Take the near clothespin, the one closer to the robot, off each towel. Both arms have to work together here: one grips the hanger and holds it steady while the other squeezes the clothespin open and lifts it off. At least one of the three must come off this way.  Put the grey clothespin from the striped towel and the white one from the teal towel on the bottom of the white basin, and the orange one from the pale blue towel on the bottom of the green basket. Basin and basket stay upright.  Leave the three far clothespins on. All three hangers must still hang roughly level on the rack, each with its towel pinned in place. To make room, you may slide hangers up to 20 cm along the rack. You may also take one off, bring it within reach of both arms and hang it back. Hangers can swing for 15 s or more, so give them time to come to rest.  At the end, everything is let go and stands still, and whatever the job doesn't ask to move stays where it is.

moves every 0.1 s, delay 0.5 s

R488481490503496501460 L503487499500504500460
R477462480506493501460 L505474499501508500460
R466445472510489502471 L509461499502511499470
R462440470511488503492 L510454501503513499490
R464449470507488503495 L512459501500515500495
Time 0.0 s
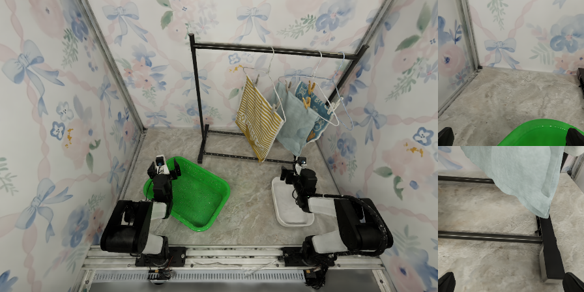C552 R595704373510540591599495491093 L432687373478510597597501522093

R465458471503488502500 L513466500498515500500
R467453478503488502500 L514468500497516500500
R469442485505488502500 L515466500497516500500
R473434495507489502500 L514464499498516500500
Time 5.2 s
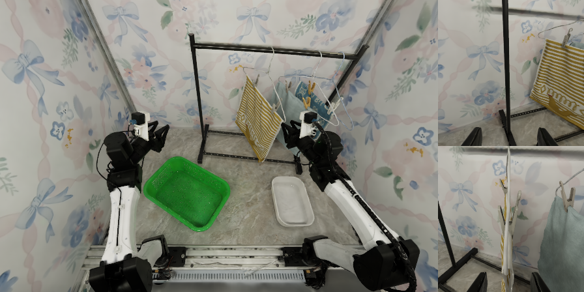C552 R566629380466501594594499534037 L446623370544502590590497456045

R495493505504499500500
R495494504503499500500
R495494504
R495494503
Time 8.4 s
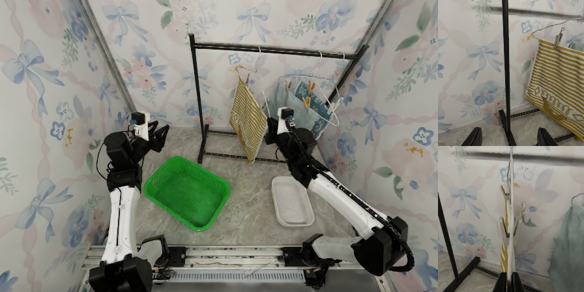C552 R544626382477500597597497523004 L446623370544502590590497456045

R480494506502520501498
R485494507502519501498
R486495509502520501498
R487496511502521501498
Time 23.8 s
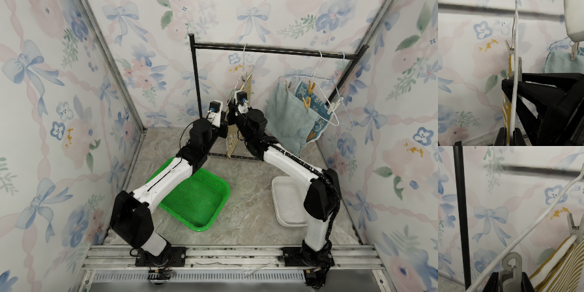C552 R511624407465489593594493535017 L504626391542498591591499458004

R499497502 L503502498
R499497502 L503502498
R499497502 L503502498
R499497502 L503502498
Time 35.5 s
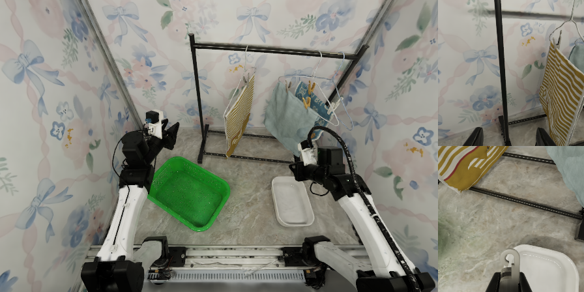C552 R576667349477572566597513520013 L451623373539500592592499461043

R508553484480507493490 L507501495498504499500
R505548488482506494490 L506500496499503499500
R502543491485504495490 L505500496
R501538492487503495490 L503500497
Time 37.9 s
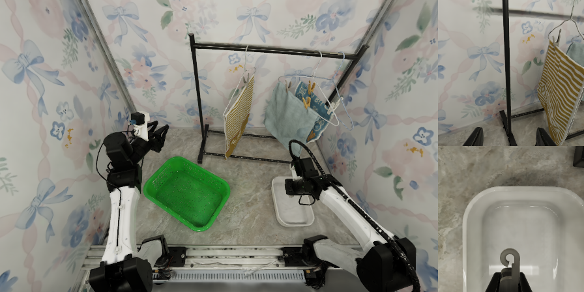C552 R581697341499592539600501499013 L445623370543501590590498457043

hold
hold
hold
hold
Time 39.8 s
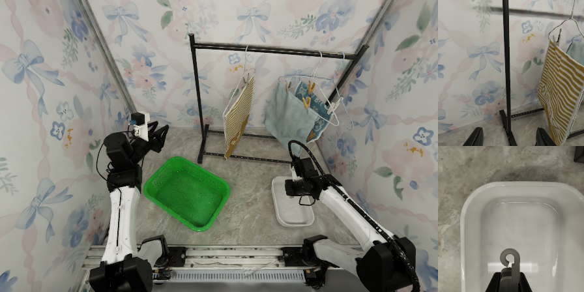C552 R581698340500593538600501500013 L445623370543502590590498457043

R498515511506501501490
R498517508504500501490
R499517506503500501490
R499513506504500501490
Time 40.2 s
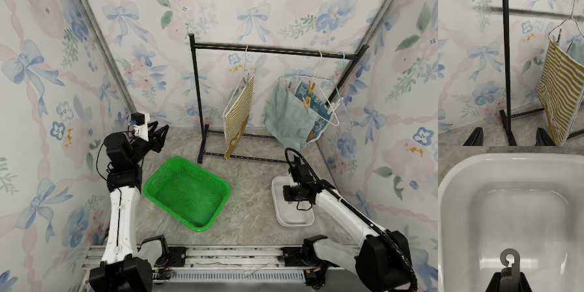C552 R582710337501594533600499500013 L445623370543502590590498457043

R498511505504500501490
R498510505503500501490
R499508504
R499508504
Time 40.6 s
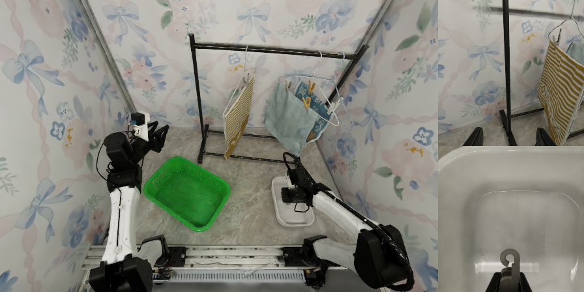C552 R582715338500594535600500500013 L445623370543502590590498457043

R499509503
R499510502
R500508501
R500505502
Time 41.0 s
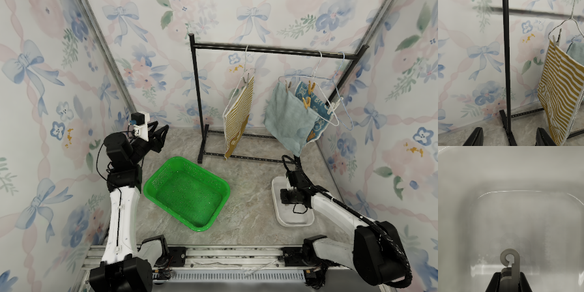C552 R582718339500593536600500500013 L445623370543502590590498457043

R499503502
R499502501
R500503500501501500523
R500503500501501500523
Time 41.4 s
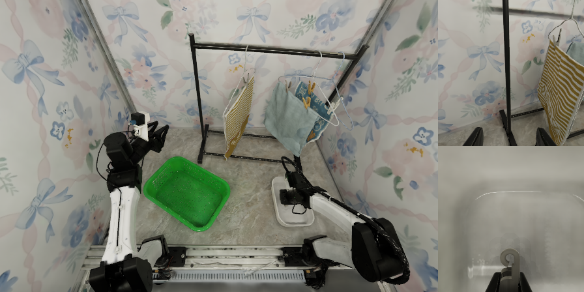C552 R582720339500593537600500500013 L445623370543502590590498457043

R500502500501501500518
hold
hold
hold
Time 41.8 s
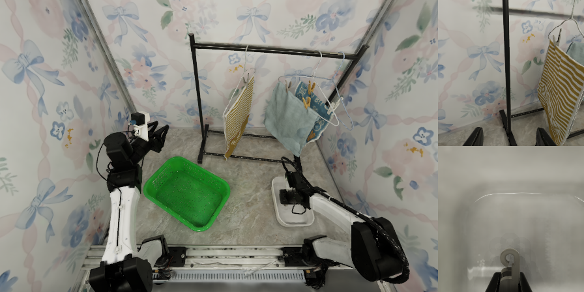C552 R581720340500593538600500500016 L445623370543502590590498457043

hold
hold
hold
hold
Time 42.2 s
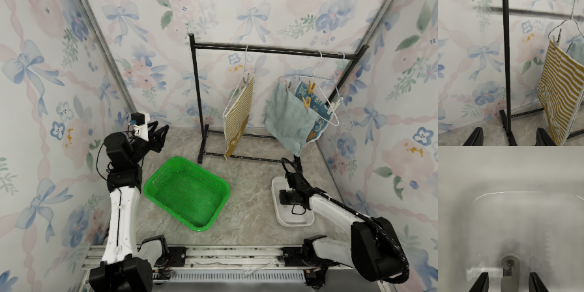C552 R581721340500592538600501500034 L445623370543502590590498457043

hold
hold
hold
R501478500500500500509
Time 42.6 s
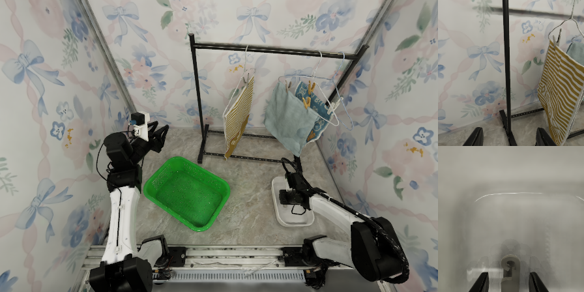C552 R581721340499592538600501499034 L445623370543501590590498457043

R501456500500500500509
R500435502501500499505
R500424503
R503429498502499497500
R505436494502498495500
R506439496507497492500
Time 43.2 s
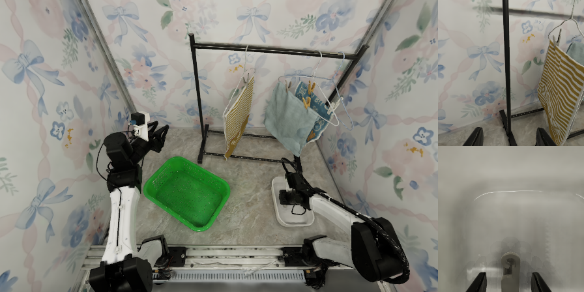C552 R581718339500593537600501499043 L445623370543501590590498457043

R506437501512497490500
R507437507517496488500
R508437511519496488500
R509437514521496487500
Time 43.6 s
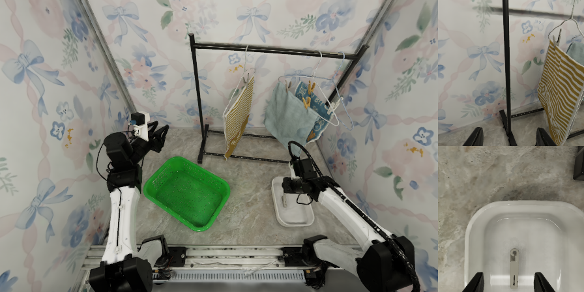C552 R581693345500589546600501499043 L445623370543501590590498457043

R509435516522496487500
R508432518524496487500
R507427520526496488500
R505424522528496488500
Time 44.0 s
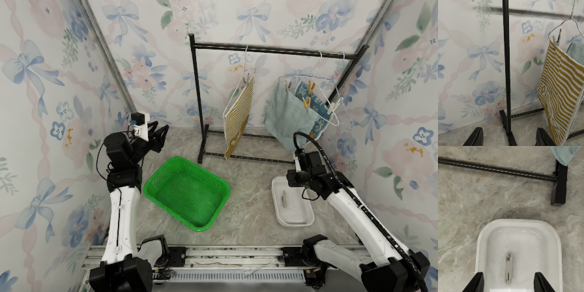C552 R581675347504580560600493502043 L445623370543501590590498457043

R505422522529496488500
R505421526529496488500
R506420530530496488500
R508422540529496489500
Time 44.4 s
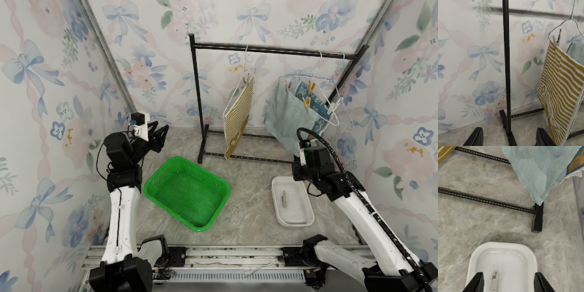C552 R583659351510566574598481504043 L445623370543501590590498457043

R511427550528496490500
R511442553523497492500
R507453551519495494500
R504459544517495495500
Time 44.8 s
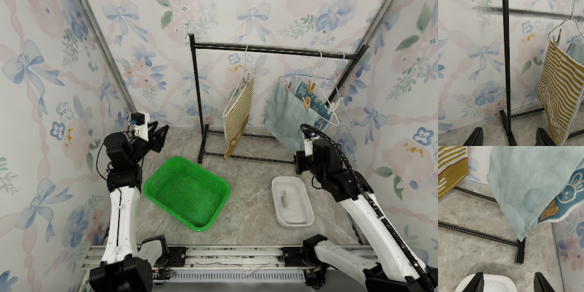C552 R583641358511546588595470503043 L445623370543501590590498457043

R502463531515495497500
R502465525514496498500
R503467522512496498500
R504468522511497498500
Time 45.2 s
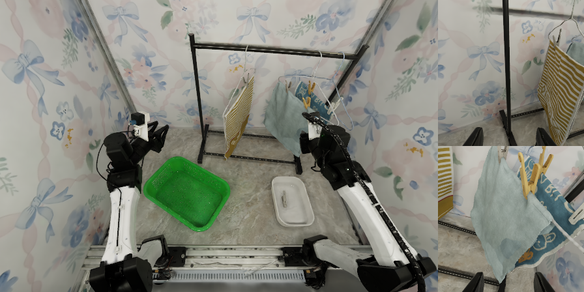C552 R587630374515530594592462497043 L445623370543501590590498457043

R504472520510498498500
R503475516509498499500
R503476514508498499500
R504475512508498499500
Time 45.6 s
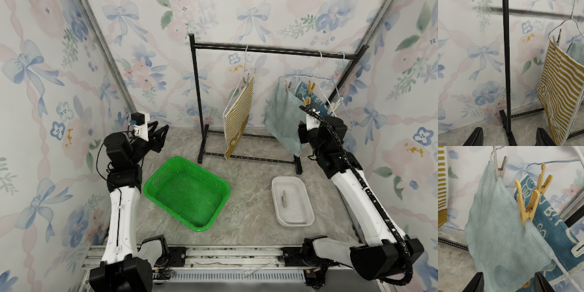C552 R588627383513524596592460498043 L445623370543501590590498457043

R504475512508498499500
R504477511508498499500
R504478511508499499500
R504479508507499499500
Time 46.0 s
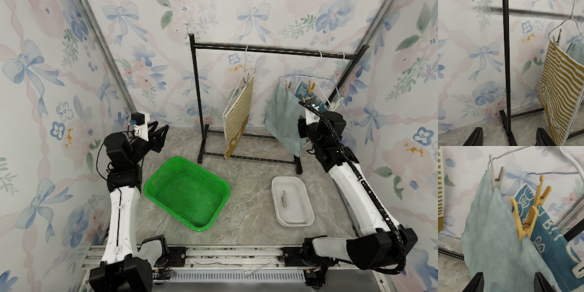C552 R589626388512521597591460497043 L445623370543501590590498457043

R503478505507499499500
R503477503507499499500
R503478503507499499500
R503479503507499499500
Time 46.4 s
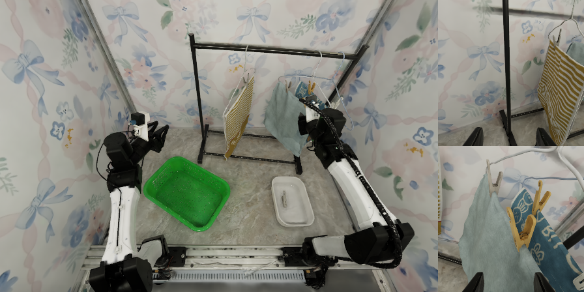C552 R589625391512520597591460497043 L445623370543501590590498457043

R503479503507499499500
R502482502506499499500
R501488501504499499500
R500496501
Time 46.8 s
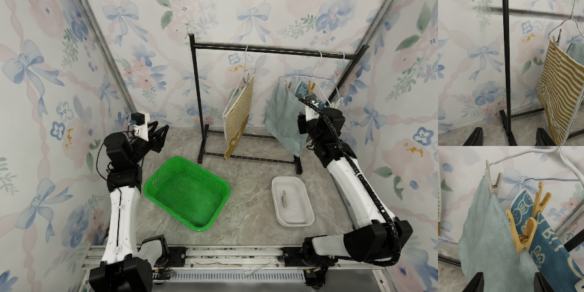C552 R589625392512520597591460497043 L445623370543501590590498457043

hold
R500502500
R500503500
R501502500
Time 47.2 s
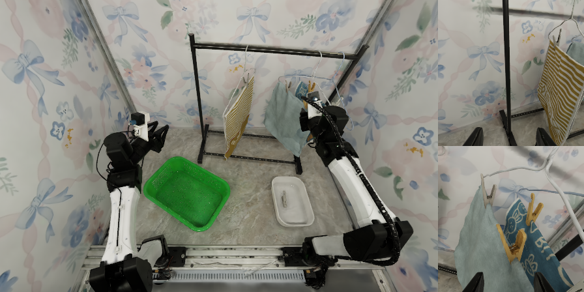C552 R590620393511514598591459495043 L445623370543501590590498457043

R501502500
R500502500
R500502500
R500502500
R500502500
hold
R500502500
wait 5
R501502505
R501503511501501500500
R502503515
R502499516503501499500
R503493515505501499500
R503487514507501500500
R504484514507501500500
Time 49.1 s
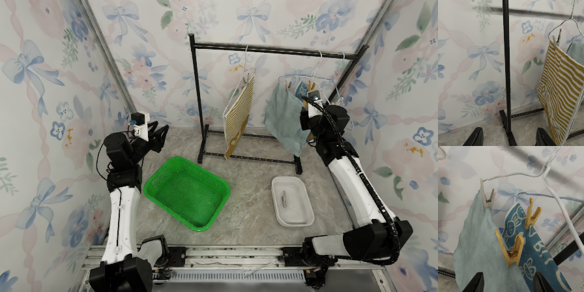C552 R590621394511514598591459496043 L445623370543501590590498457043

R504485514507501500500
R503486513506500500500
R503488512505500500500
R502488508505500501500
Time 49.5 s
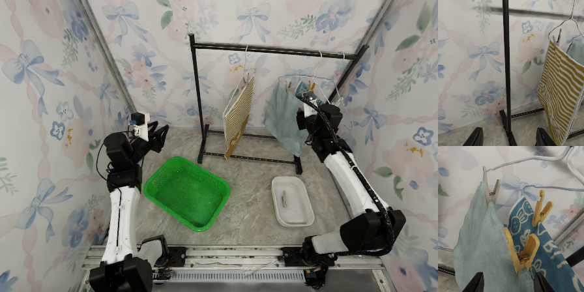C552 R590625399511516598590457497043 L445623370543501590590498457043

R501488507505500501500
R501489507504500501500
R501489506504500500500
R501490507504500500500
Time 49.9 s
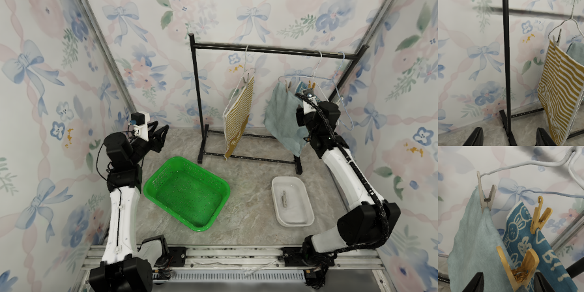C552 R591624404512515598590457495043 L445623370543501590590498457043

R502491507504499500500
R502490507504499501500
R502490506504500501500
R500490504504500501500
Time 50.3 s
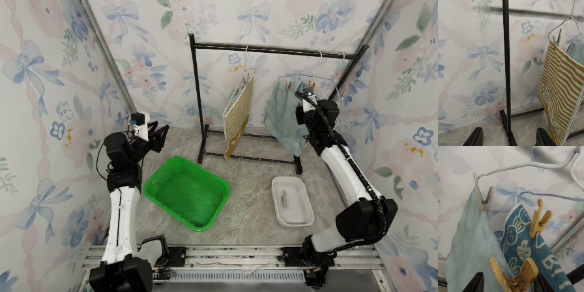C552 R591624406513514598590457494043 L445623370543501590590498457043

R499490502504499500500
R499490501504499500500
R499490501504499500500
R500490501504500500500
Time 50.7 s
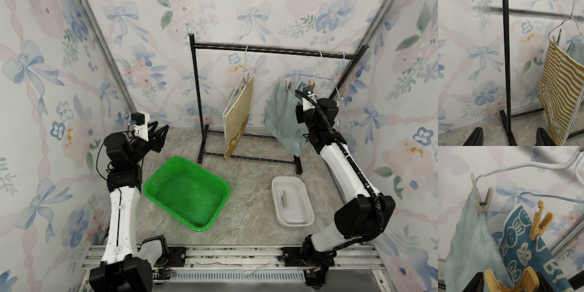C552 R592624408513514598590458494043 L445623370543501590590498457043

R500491501503500500500
R500493501502500500460
R500497501501500500460
R500500500500500500479
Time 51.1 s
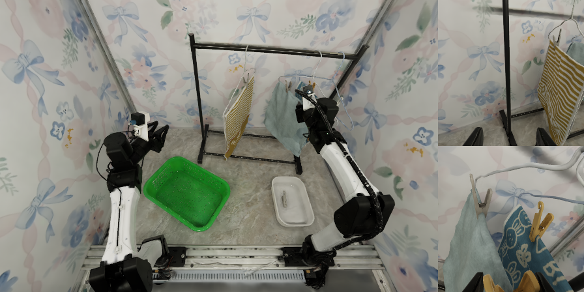C552 R592624408512514598590458494043 L445623370543501590590498457043

R500502500500500500482
R500502500500500500482
R500502500500500500482
R500503500
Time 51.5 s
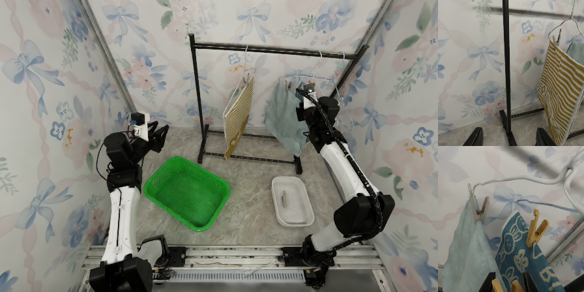C552 R592621408512510599590458493020 L445623370543501590590498457043

R500504500
R500504500
R500504500
R500504500
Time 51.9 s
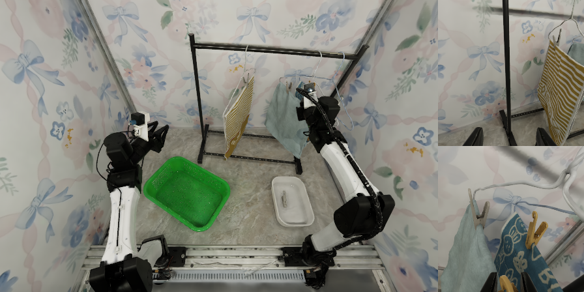C552 R592621408512510599590458493020 L445623370543501590590498457043

R500504500
R500503500
hold
hold
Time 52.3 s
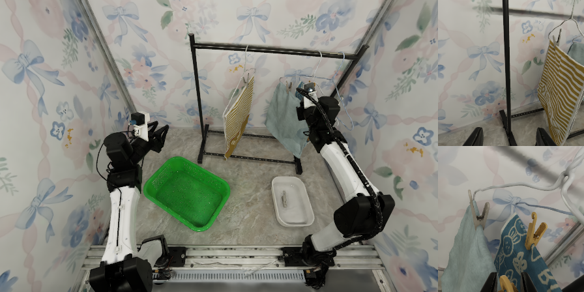C552 R592621408512509599590458493020 L445623370543501590590498457043

hold
hold
R499498499
R499496499
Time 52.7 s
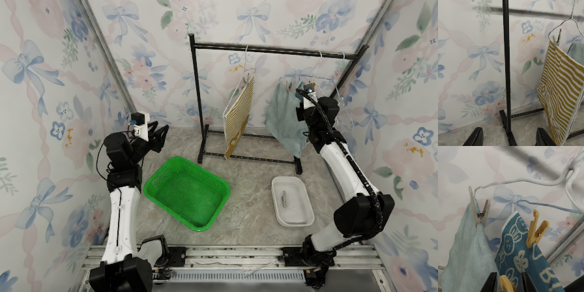C552 R592622409512510599590458493020 L445623370543501590590498457043

R497493499
R497489499
R495485498
R495482498
R494484497
R491486497
R490489498
R490489498
R492490497
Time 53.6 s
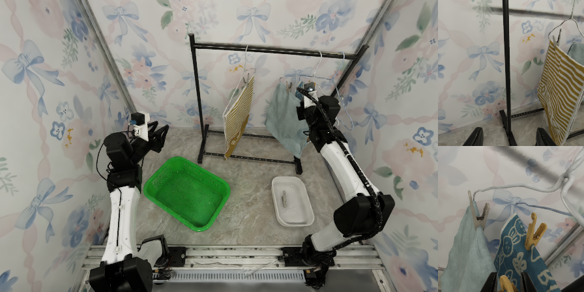C552 R592618408512509599590458493020 L445623370543501590590498457043

R493491496
R492493494
R492495493
R493497494
